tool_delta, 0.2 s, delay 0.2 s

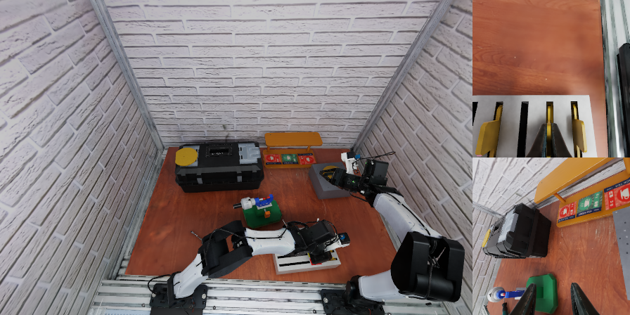R 358 684 495, -58 46 68, 72 68 16, 34. L 331 821 234, 68 73 5, 9 -1 -100, 3. Camera 894, -1 76 65, 100 2 0

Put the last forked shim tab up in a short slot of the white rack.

R500500500500500500501 L497500502501500501497
